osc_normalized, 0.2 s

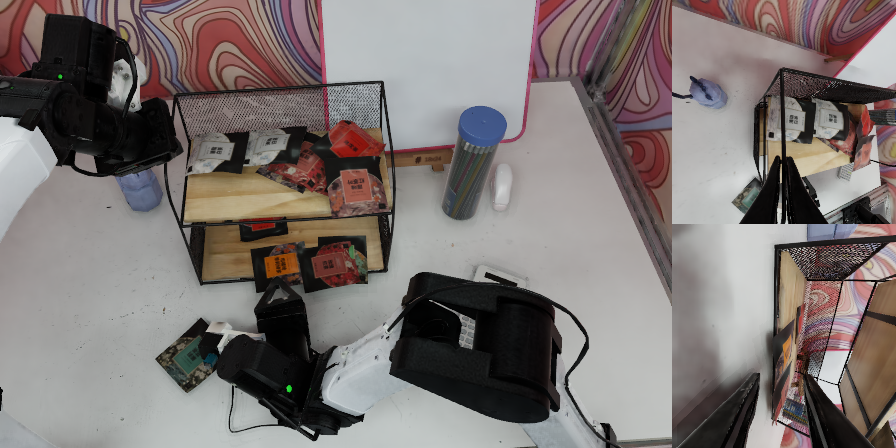R 275 59 36, 94 10 -33, 32 5 94, 44. L 394 182 241, 51 -32 -80, 0 -93 37, 4. Camera -120 -1 790, 57 -3 -82, -6 -100 -1

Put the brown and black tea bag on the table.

[0.023, 0.016, -0.004, 0.008, 0.000, 0.016, 0.03, 0.000, 0.000, 0.000, 0.000, 0.000, 0.000, 1.00]
